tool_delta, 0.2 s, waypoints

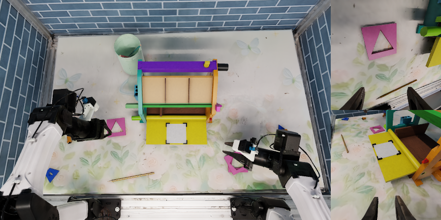R 205 755 60, -83 47 29, 33 0 94, 24. L -252 763 115, 36 93 -3, 93 -36 3, 62. Camera 868, -2 97 26, 100 2 0

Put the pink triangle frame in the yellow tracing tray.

R500500500500500500501 L502500512507500553501
